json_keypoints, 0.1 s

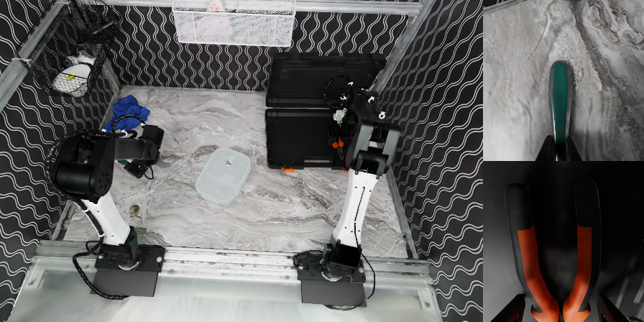R 470 -393 18, 2 0 -100, 5 -100 0, 63. L 323 379 14, 23 59 -77, 93 -38 -1, 13. Camera -159 -36 855, 53 2 -85, 5 -100 1
{"right": {"points": [468.0, -393.7, 137.8, 468.0, -351.8, 17.9, 472.3, -435.0, 17.8]}, "left": {"points": [295.4, 307.6, 107.1, 338.2, 372.4, 14.3, 308.1, 384.7, 14.7]}}

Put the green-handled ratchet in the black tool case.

{"right": {"points": [467.1, -394.0, 153.9, 467.2, -351.7, 34.1, 471.5, -435.2, 33.8]}, "left": {"points": [295.5, 307.6, 107.1, 332.6, 374.9, 14.4, 314.1, 382.4, 14.6]}}
